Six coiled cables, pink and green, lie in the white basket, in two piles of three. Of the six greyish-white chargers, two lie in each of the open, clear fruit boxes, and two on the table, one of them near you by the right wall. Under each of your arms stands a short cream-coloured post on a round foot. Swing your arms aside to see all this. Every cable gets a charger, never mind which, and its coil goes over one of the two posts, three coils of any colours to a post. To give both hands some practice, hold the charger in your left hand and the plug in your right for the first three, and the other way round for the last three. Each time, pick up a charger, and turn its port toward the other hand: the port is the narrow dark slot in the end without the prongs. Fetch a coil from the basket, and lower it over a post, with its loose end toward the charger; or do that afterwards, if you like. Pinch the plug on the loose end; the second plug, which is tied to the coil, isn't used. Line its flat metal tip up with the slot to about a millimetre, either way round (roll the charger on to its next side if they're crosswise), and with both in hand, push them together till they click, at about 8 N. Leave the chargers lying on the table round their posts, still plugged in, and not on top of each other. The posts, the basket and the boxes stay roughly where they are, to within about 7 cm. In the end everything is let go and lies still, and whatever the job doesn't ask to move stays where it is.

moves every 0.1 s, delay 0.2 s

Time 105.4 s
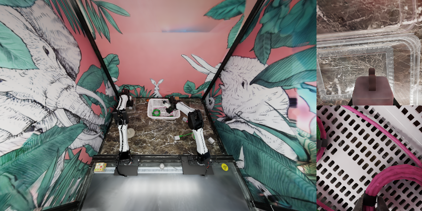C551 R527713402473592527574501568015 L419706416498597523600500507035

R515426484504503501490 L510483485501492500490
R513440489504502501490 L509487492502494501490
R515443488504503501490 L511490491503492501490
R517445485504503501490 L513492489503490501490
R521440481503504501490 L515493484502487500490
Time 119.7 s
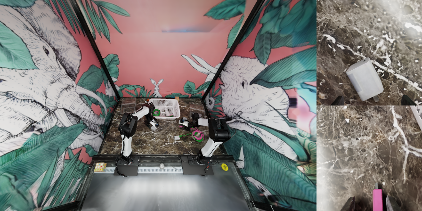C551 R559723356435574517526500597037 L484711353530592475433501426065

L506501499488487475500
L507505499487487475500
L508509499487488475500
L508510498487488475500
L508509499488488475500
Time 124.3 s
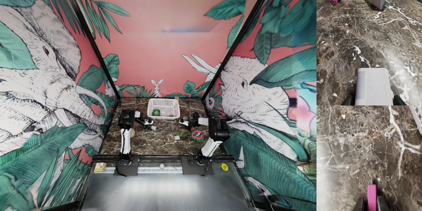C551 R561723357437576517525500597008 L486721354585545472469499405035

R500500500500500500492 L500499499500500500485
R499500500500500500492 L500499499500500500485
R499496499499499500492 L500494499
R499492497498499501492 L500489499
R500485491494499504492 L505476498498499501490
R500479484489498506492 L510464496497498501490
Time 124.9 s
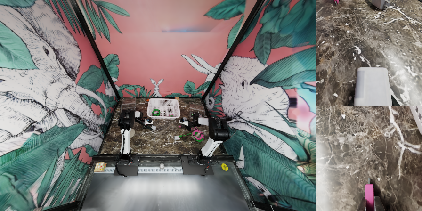C551 R561722357437576515525501597008 L486720354585545472469500405035

R500476478486498509492 L519458493493498502490
R499475474484497512492 L526459490489497502490
R497479472484497512492 L525467489486496502490
R496480470482497513492 L530475490484494502490
R495481469480497514492 L535479492483493502490
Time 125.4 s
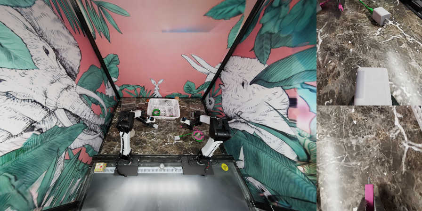C551 R563716353432574505523515596008 L493708352584546470469495405035

R495482470481498513492 L536482494485493501490
R495481471482498513492 L539489493485492501490
R495480472483498513492 L539496494484491501490
R495480474483499513492 L540499495485491501490
R495482478486499511492 L543500497485492500490
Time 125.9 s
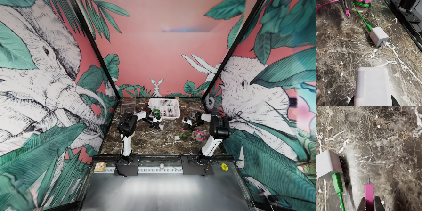C551 R563712344424564488517537592008 L509704346583545466476473407035

R495483481488500510492 L545500498486492500490
R495485485490500508492 L544501499486492499490
R496488488492501507492 L543505499486492500490
R496490491493501506492 L539508500487492500490
R496491493495501505492 L535510501489493501490
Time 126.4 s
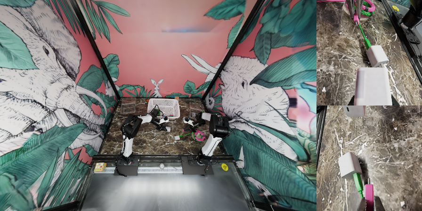C551 R563709340421558481513546588008 L525704341584541464484456411035

R496492494495502505492 L527510503491494501490
R496493495496502504492 L523509505495495501490
R497493495496502504492 L519508508498495500490
R497494496496501503492 L518507509500496500490
R498496496497501503492 L517506510501496500490
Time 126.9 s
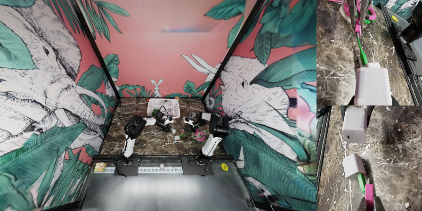C551 R562707339419556480512548587008 L534706338584538462488445417035

R499498498 L516507510502497500490
L515506511503497499490
L515505511504497499490
L515504511505497499490
L514504512505498499490
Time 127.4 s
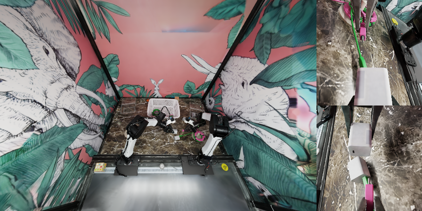C551 R562706339418553480511550586008 L537706337584538462489442419035

L512504512506498499490
L509505513506498499490
L506505511505498499490
L506505511505498499490
L506505511505498499490
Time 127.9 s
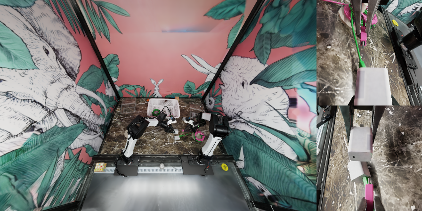C551 R562707339418553480511550586008 L539706338584538462490442419035

L506505511505498499490
L505504509505498499490
L504502507503498499490
L502500504
L501500502
hold
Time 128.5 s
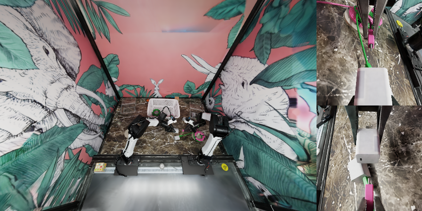C551 R562707339418553480511550586008 L541707340586538465491446416035

hold
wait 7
R499501500 L502501502
R498501500 L505500505500501500490
R498501500 L505500505
R497500500 L507497505
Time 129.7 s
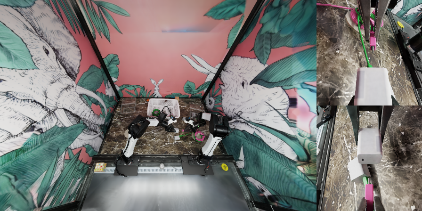C551 R562707339418553480511550586008 L541708341586538466491446417035

R497500500 L507496503500502499490
R497500500 L508496503
R496500499 L509497503
R495499499 L508497500
R494499499 L507497499
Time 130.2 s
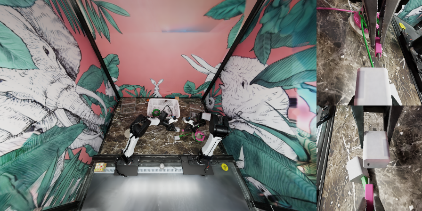C551 R562707339418554480512549586008 L545708343586538466490446416035

R494499499 L505497498
R495499498 L503497499
R496498498 L502497499
R496498498 L501497500
R496498498 L501497500
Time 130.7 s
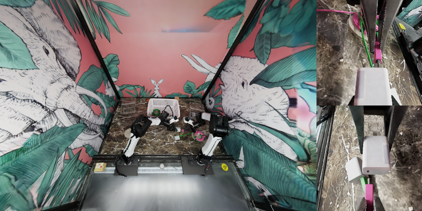C551 R561707339418554480512549586008 L546708343586538465489446416035

R496498498 L501497500
R497498499 L501498499
R498498500
R499497501
R499497501
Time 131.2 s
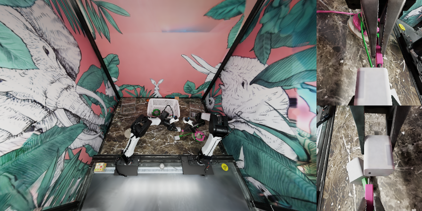C551 R561707339418554479512551585008 L546708343585538465489446416035

R500498501
R500498501
hold
hold
hold
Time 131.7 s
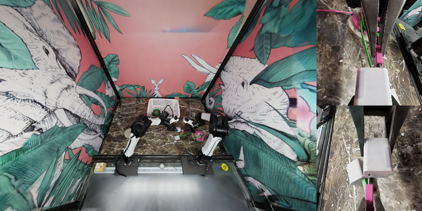C551 R560707339418554480512550586008 L546708343585538464489446417035

hold
hold
R498500500
R497501499
R497501500
R498502500
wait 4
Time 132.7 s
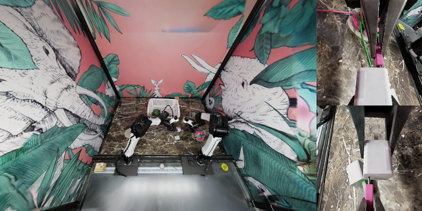C551 R560707339418554480512550586008 L546707343585538464489446417035

R497501499
R495501499
R496500499
R498500501
hold
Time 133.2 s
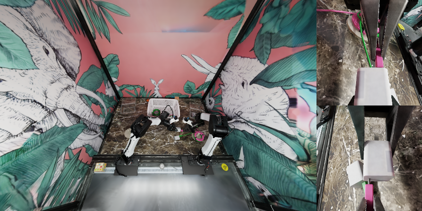C551 R559707339418554480512550586008 L546708343585538464489445417035

hold
hold
R495499501501500503493 L503497500501501498490
R491498502501501506493 L506494499502501497490
R488496503501501507493 L509491498503502496490
R487494504501501508493 L512488497505503495490
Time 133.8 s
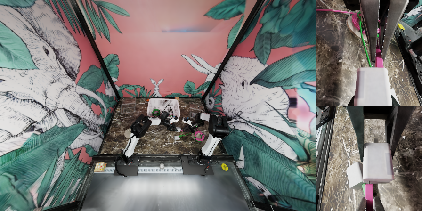C551 R558707339418553480512550586008 L546708343585538464489445417035

R488494504501501508492 L512488497505503495490
R488494504501501508493 L511488497505503495490
R488494504501501507493 L511488497505503495490
R489495503501501507493 L511489497504503495490
R489495503501501507492 L511489497504503495490
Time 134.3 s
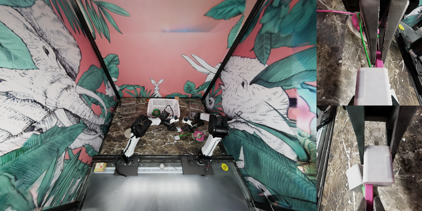C551 R558707339417552481511550586008 L546707343585538464489445417035

R491496502500501506493 L508491498503502496490
R493498502500501504492 L506493498503502497490
R495499501500500503493 L504495499502501498490
R497500500 L502497500501501499490
R498501500500500501493 L500499500500500499490
R499502499 L499500501
R499502500
R499502500
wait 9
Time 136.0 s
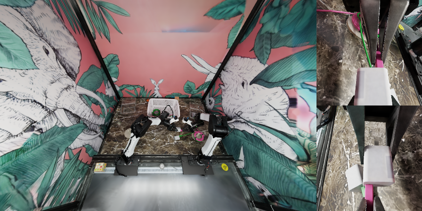C551 R557707339417552481511549586008 L546708343585537464489445417035

hold
hold
hold
hold
L500499500500500501529
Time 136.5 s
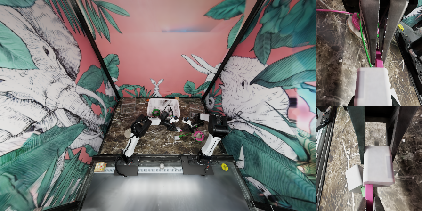C551 R557707339416551481511549586008 L546708343586537464489445417035

L500499500500500501529
L500500500500500501521
L499502500
L493501502
L488500504
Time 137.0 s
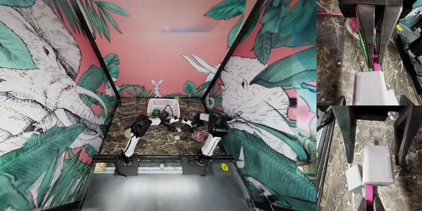C551 R557708339416551481511550586008 L546707343586536463487446417062

L475495506
L463490509
L464488508
R502500503502500499492 L462482506500498503500
R503501506504501498492 L461481502499497505500
R503501507505502498492 L466485498498498506500
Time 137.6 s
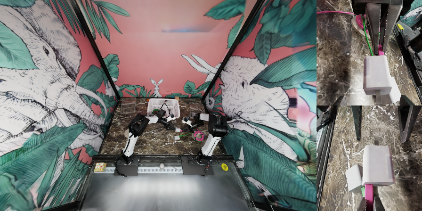C551 R557708339416551481511550586008 L537705349587537466490447416062

R505504514511504496492 L468484504498493509500
R507507521516507495492 L470484510497489513500
R509509528522509494492 L471482516497484518500
R511510534525511493492 L472480522497480521500
R513511539527512493492 L473479526497478522500
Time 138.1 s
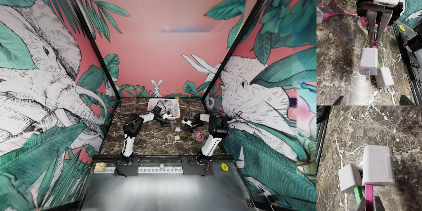C551 R558710342417555489515540590008 L527697352586543472500446416062

R514511542528513493492 L473479528498477523500
R512507536522510494492 L477488519497482518500
R511506534520509494492 L476492517497482518500
R510505532518508495492 L476495515496483518500
R510505528517508495492 L476492517497483517500
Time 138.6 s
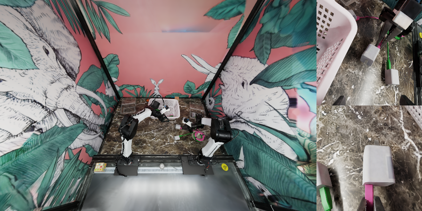C551 R560715350421560512527516595008 L522690361581558490526449418062

R509505524514506496492 L477490517498484515500
R508503522512505497492 L478494514498485514500
R507502519510504498492 L479496511498487513500
R507504515508503498492 L481496509499488512500
R506505513506503498492 L482496509499489511500
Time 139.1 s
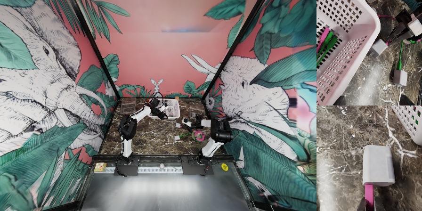C551 R561718354424561522531506595008 L518688367573569499545452425062

R506505511505503498492 L484497506499491509500
R505507509504503499492 L484497507500491509500
R505508508503503499492 L484499508500491509500
R505507508503503499492 L484499507500492508500
R505505509503502499492 L486498506500493507500
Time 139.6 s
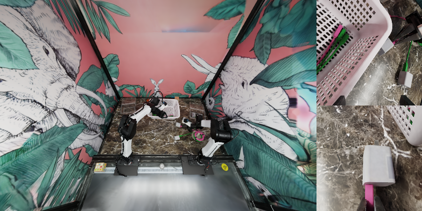C551 R562720355424561524532503595008 L516687370567574505554456428062

R505503509503502499492 L487499504499494506500
R505502509503502499492 L488499503499495505500
R505501509503502499492 L489499502500496505500
R505501509503502499492 L489500502500496505500
R504501508503502499492 L490500501500496505500
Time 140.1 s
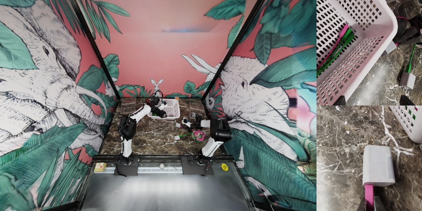C551 R562720356424561524532503595008 L515687371566575506556456429062

R503500506 L491499501500497503500
R502500504 L494497501
R501500502 L497496500
L499495500
L501496499
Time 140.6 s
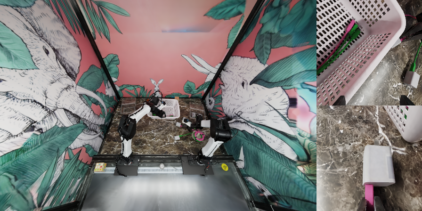C551 R563721358425561527534500594008 L512688371563578508560458432062

L501497499
hold
hold
hold
hold
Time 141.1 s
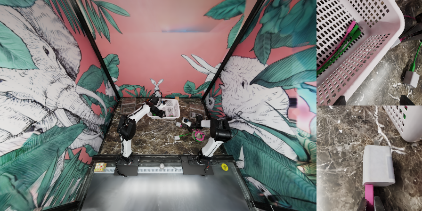C551 R563721358425561527534500594008 L512687371563577509560459431062

R500500500500500500514 L499500502500499502476
R500499500500500500514 L497499505500497503476
R500499500500500500512 L493497512500492507487
L488498517499488510500
R501494499 L484500522499484514500
R501488499 L480507524497481517500
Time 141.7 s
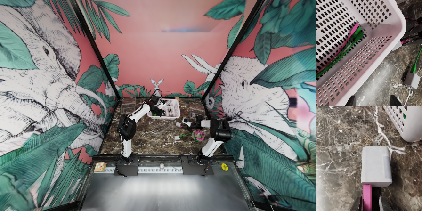C551 R563721358425561527534500594021 L511683374560579514565462434039

R504475499 L478515525495480519500
R506462500500501499500 L475521524493479520500
R512459504499505498500 L474522523492478521500
R516463504496508497500 L473520522493478521500
R521478505491513495532 L474519522493478521500
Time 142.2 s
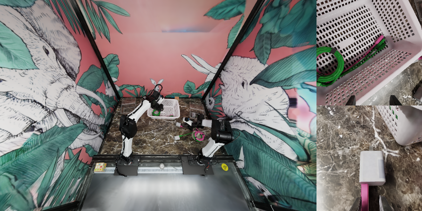C551 R565712359426560530536499593021 L505677385542586528583476450039

R525487507487518494532 L472520521493478522500
R528491510486521493517 L474527516492481520500
R530491513486523492500 L475535511491483519500
R532490515486523492500 L480541503490488516500
R532490516487524492500 L485541501491492513500
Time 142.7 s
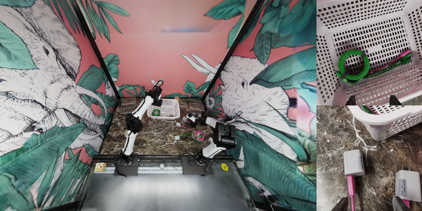C551 R574707363436568535555508583053 L499676395519592535595491471039

R533490516487524492500 L489535498493495510500
R532492515486525492500 L493527499495497507500
R533494515486525492500 L495525499495498506500
R533497514485525492500 L496521500496499505500
R534502513484525492500 L497521500496499505500
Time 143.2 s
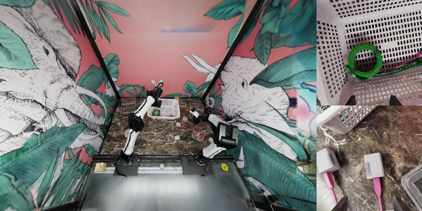C551 R587701372455579542578513561053 L496681395511594532597497477039

R534504513484525492500 L497521500496499505500
R534505513485525491500 L497520500496499504500
R535506512485525491500 L498518499496499504500
R535507512485525491500 L499511499497500502500
R536507512486526491500 L500504499
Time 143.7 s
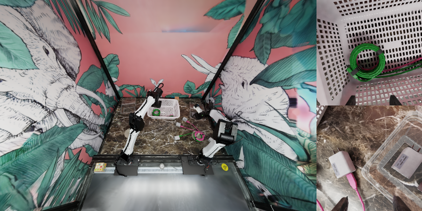C551 R597702378472588538592514536053 L495685396507595530598499478039

R536507512486526491500
R535506511486525491500 L501496500
R535506511486525491500 L501496500
R532506508487523491500 L501496500
R526505503489519493500 L501496500
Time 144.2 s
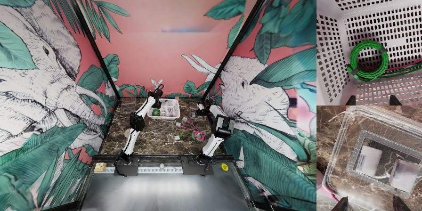C551 R609704385489595530599509506053 L495687395506596528598500478039

R520508499490515494500 L501496500
R517509498492512495500 L501496500
R515510500493510495500 L501496500
R513510500494508495500 L501497500
R511506500496506496500 L501497500
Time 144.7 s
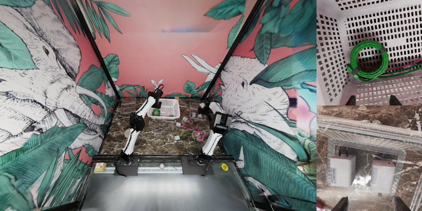C551 R616708388499598520599504487053 L495687395506596528598500478039

R509506500497504496500 L501497500
R508506500498503496500 L501497500
R507508501498503497500 L501497500
R507508501499502497500 L501497500
R506506502499502497500 L501497500
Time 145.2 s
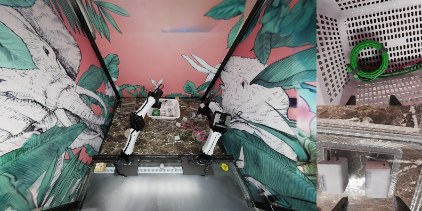C551 R617710388500598517598503483053 L495687395506596528598500478039

R506503502500501497500 L501497500
R506503502500501497500 L501497500
R506502502500501497500 L501497500
R506502502500501497500 L501497500
R505502501 L500497501
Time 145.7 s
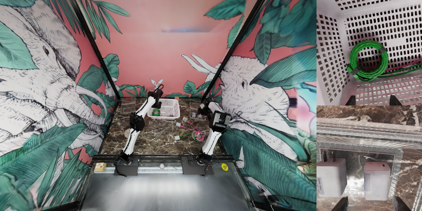C551 R617711388501599517598502482053 L495687395506596528598500478039

R504501501 L500497501
R502500501 L500497501
L500497501
L500497501
L500497501
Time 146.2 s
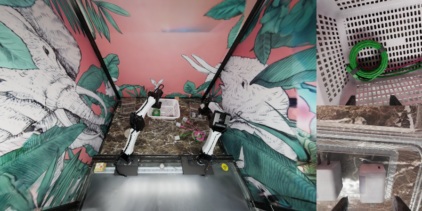C551 R619711388503599517598500481053 L495687395506596528598500478039

L500498501
hold
hold
hold
R500503500500499500505 L502507501
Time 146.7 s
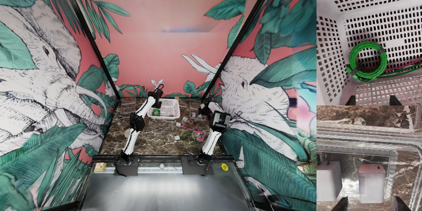C551 R619711388503599517598500481054 L495687396507596528598500478039

R500507500500499500505 L505513502
R501510499 L511527505501500500500
R501513498 L516539506
R500513496 L517539506
R499514496498498500500 L517538510
R499514497 L514542511
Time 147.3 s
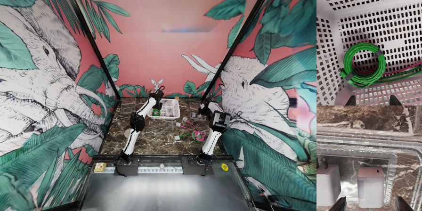C551 R619713389504598518598500481057 L500693396508595530597499476039

R499514497 L510549509499497502500
R499513496 L507551506498497503500
R499511496 L504552504497498504500
R499510496 L502548503497498504500
R499509496 L500544503497498504500
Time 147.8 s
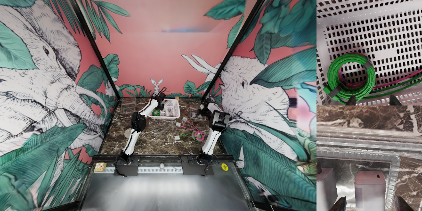C551 R619716389504598518598500481057 L504699398511594533597497476039

R499510496 L498542502497498504500
R499509496 L498542501496498505500
R499508496 L497541500496498505500
R498509495 L497540499496498505500
R498511495 L497540498496498505500
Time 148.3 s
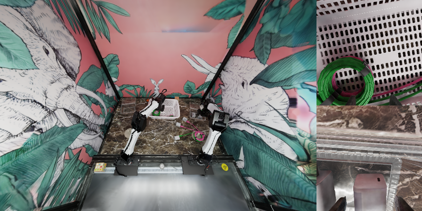C551 R620718389504598518598500481057 L505703400511594534597497477039

R498511495 L496539498496498505500
R498509495 L496536498496498505500
R499507495 L496534498496499505500
R499506495 L496533497495499505500
R498505496 L495534497495499505500
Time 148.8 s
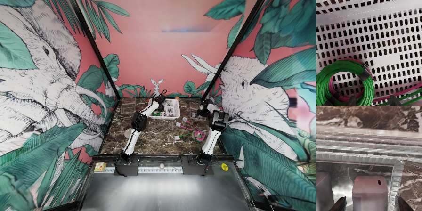C551 R620719389504598518598500481057 L505705400511593534597497477039

R498505495 L495534496495499505500
R499504496 L495530496495499505500
R499503497 L496519497497499503500
L499505499
L500497500
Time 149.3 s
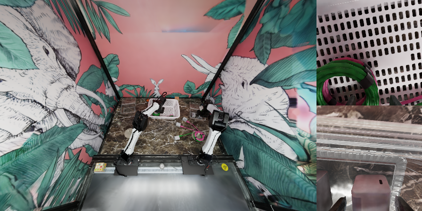C551 R619720388503599517598500482057 L504714399507595530597500477039

L501494501
L501494501
L500495500
L500495500
L500495500
L500495501
L500495501
L501495500
L501493501
L500492501
L500492501
L501492500
L501492500
L500492500
L500492501
L500493501
L501492501
L501493501
L501493501
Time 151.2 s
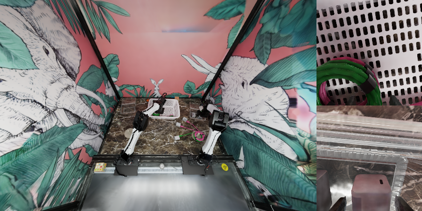C551 R619721388503599516598500483057 L504715399506595529598501478039

L501496501
hold
hold
L500502499
L500502499
